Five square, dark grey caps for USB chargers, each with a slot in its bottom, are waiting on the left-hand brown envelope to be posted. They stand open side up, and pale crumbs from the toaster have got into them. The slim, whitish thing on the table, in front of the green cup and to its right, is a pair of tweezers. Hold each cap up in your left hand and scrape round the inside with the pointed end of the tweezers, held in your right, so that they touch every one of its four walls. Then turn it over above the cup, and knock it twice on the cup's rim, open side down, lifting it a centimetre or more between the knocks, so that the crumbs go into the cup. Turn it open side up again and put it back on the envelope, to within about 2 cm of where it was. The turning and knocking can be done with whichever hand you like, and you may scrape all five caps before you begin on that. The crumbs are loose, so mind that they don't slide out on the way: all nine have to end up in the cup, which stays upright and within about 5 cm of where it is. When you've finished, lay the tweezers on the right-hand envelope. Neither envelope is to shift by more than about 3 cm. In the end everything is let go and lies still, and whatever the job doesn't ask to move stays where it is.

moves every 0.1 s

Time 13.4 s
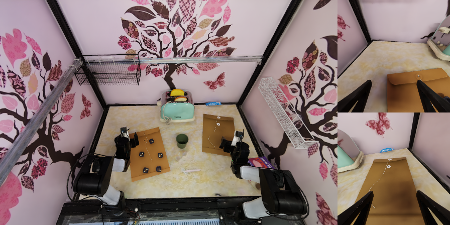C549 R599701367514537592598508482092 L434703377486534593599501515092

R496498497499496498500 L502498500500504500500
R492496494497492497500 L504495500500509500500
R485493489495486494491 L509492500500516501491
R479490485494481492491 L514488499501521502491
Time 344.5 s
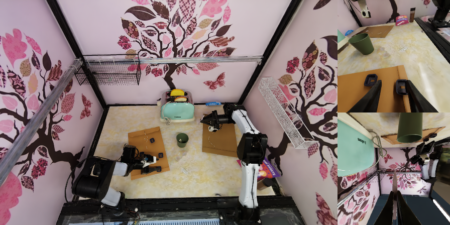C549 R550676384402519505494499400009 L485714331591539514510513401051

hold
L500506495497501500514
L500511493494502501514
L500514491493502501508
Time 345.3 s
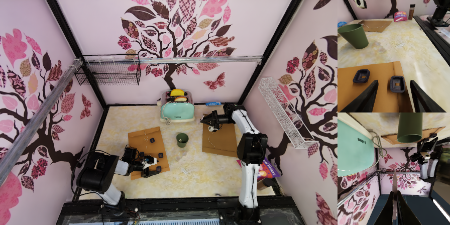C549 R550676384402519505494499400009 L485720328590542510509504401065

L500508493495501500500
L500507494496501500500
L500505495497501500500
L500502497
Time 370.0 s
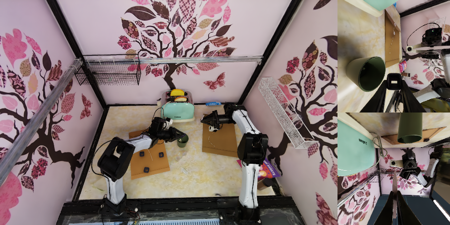C549 R550676384402520506494499400009 L521694370589539523540408502030

L500502501422466480490
L500502501422466480490
L499503502440480484490
L499504503459495487490
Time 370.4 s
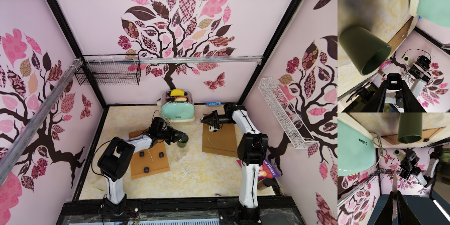C549 R550676384402520506494499400009 L522694369590538520516427567030

L500504504473506488490
L499505507480512489490
L500504504482515490490
L501503500483517490490
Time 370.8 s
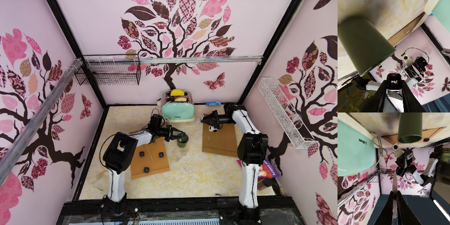C549 R550676384402520506494499400009 L521695372595531505515440578030

L501503498481516492490
L500505496478515493490
L499506496476513495490
L498507496475511497490
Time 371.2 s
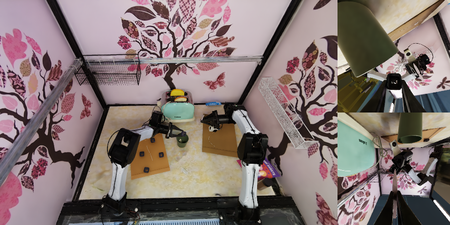C549 R550676384402520506494499400009 L522695373597523487522451584030

L497508491480510499490
L497508486485509499490
L498508481487509500490
L499509481488509500490
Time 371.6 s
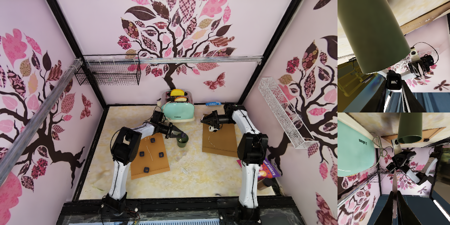C549 R550676384402520506494499400009 L522695370595519477529461588030

L500508483488508500490
L500509485489507501490
L499509485486506502490
L500508485484505503490
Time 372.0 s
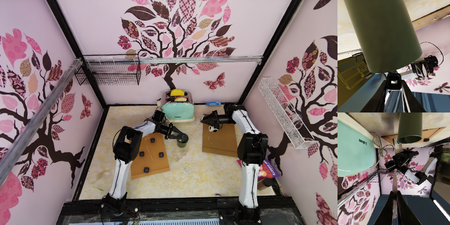C549 R550676384402520506494499400009 L522695368594518471534467588030

L500508486486504502490
L501508485484504503490
L502507485483504503490
L502506488486504503490
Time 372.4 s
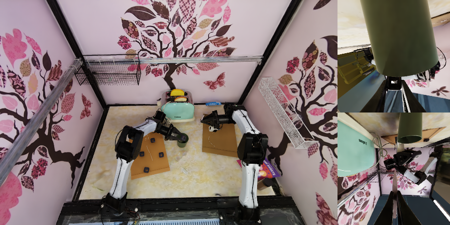C549 R550676384402520506494499400009 L522696366593517467537476590030

L501506489488503502490
L500506491491502501490
L500505493492501501490
L501505494493501501490
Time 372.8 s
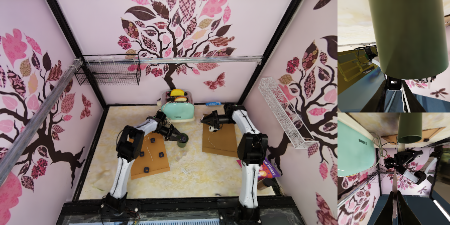C549 R550676384402520506494499400009 L522696365592517465538479590029

L500505494493501501490
L500505495493501501490
L501505497495501500490
L501501499
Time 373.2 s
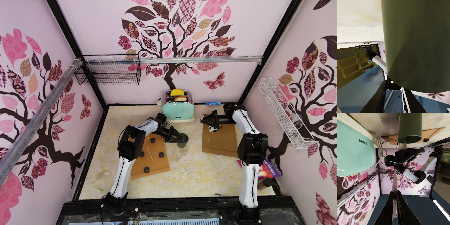C549 R550676384402520506494499400009 L522698363592516463539485591029

L501498500
L500497500
L500498501
hold
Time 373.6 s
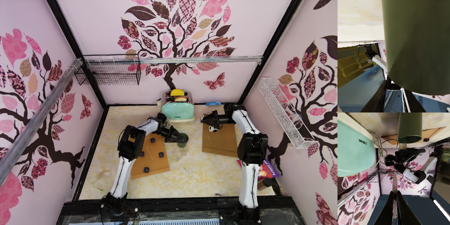C549 R550676384402520506494499400009 L522698363592515463539485591029

hold
hold
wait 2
L500504500501499503490
L500508500502499505490
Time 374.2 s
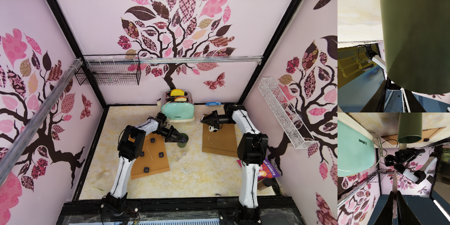C549 R550676384402520506494499400009 L522698363592515463539485591029

L499518502505498511490
L497526504507497516490
L495530505508497519490
L493531506508496519490
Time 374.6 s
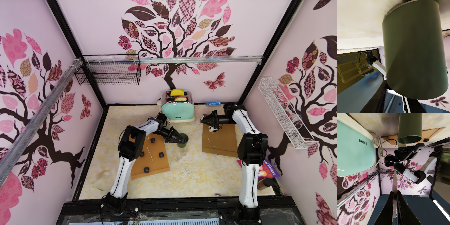C549 R550676384402520506494499400009 L522703364590526465539484591029

L494523504506497515490
L495516503504498511490
L498502498500499502490
L501490495497501495490
L502482493495502490490
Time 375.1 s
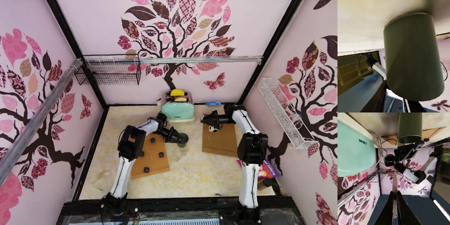C549 R550676384402520506494499400009 L522704365590528466539484591029

L503473491493503485490
L502478493494502488490
L501485495496501492490
L499504499501499504490
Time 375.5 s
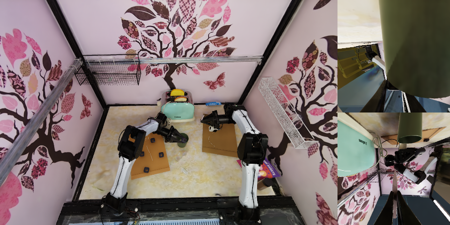C549 R550676384402520506494499400009 L523698363592515463539484591029

L497520503505498513490
L494529505508497519490
L492534507509496522490
L493527506507497518490
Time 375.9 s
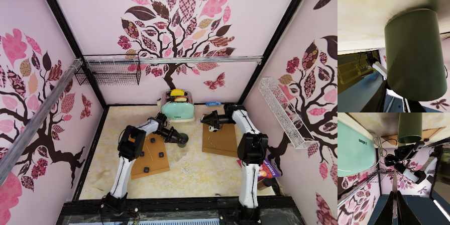C549 R550676384402520506494499400009 L522704364590527466539485591029

L495518504505497512490
L499502499501499502490
L501490496498501495490
L502483494496502491490
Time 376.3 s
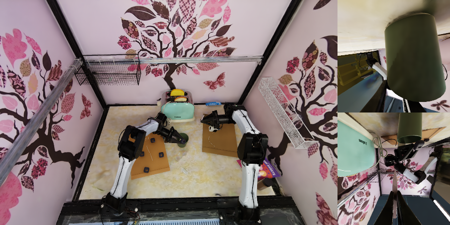C549 R550676384402520506494499400009 L522703364590526465539485591029

L502476492494502487490
L502480494495502490490
L501486496497501493490
L500492497498501497490
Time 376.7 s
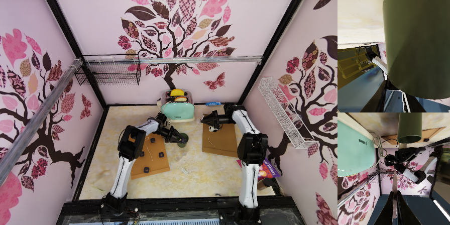C549 R550676384402520506494499400009 L522699363591517463539485591029

L500495498
L500496498
L500498498
hold
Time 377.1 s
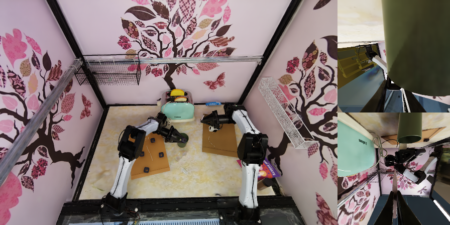C549 R550676384402520506494499400009 L522698363591516463540485591029

hold
L494493490507501497490
L487487482515502494490
L480478473521503491490
L476466470526503489490
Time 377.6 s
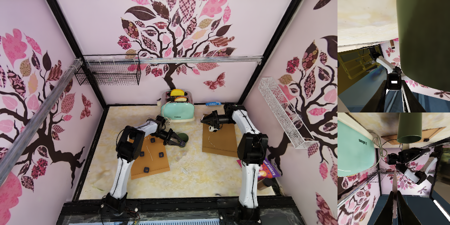C549 R550676384402520506494499400009 L520697357591515461541475587029

L483469479544506482490
L488478489558508476490
L493490498569510471490
L494496500574511470490
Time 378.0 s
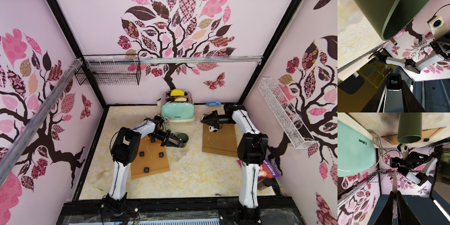C549 R550676384402520506494499400009 L517691352591515461537427558029

L495496501577511468490
L495497503579511467490
L496497504580511467490
L496497504581511467490
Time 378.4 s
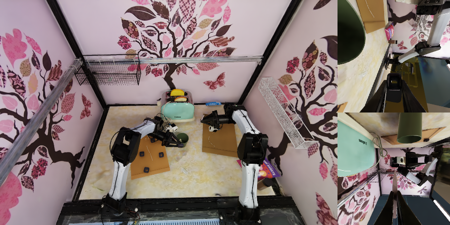C549 R550676384402520506494499400009 L517691352591515461512401490029

L496497504582511466490
L496497503583512466490
L496496503583512466490
L496496503582512466490
